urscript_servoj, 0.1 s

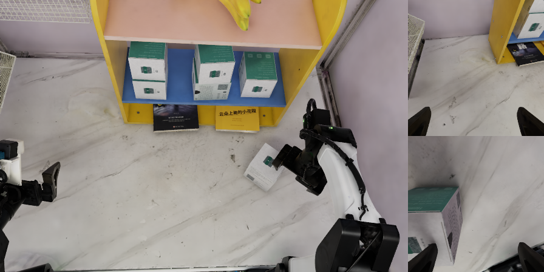R joints -9 90 69 -70 1 31, 264 -339 114, -2 -1 -100, -64 -77 2, 93. L joints 14 38 42 -36 20 12, 257 304 243, 87 -14 -48, -16 -99 0, 94. Camera -4 -15 950, 42 -8 -90, -3 -100 8
servoj([-0.1509, 1.5645, 1.2108, -1.2253, 0.0114, 0.5458]) # right
rq_move(3) # right
servoj([0.2505, 0.6670, 0.7376, -0.6284, 0.3572, 0.2042]) # left
rq_move(0) # left

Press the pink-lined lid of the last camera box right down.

servoj([-0.1590, 1.5777, 1.1820, -1.1785, -0.0049, 0.5306]) # right
rq_move(1) # right
